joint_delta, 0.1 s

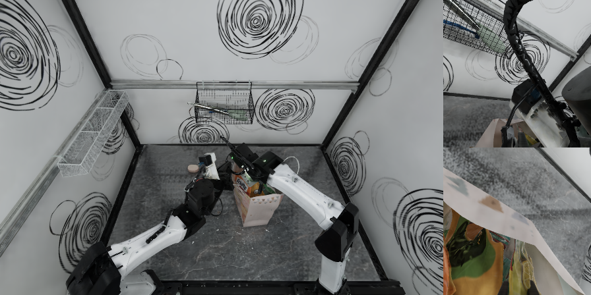R joints 41 111 111 -69 33 2, 387 -80 238, 58 -20 -79, 39 -78 48, 11. L joints -45 77 49 28 -19 -29, 353 38 327, 90 -43 0, -38 -78 49, 4. Camera -75 64 892, 67 0 -74, 0 -100 1

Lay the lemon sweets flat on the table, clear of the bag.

R508510609424466459497 L499501499504496500496
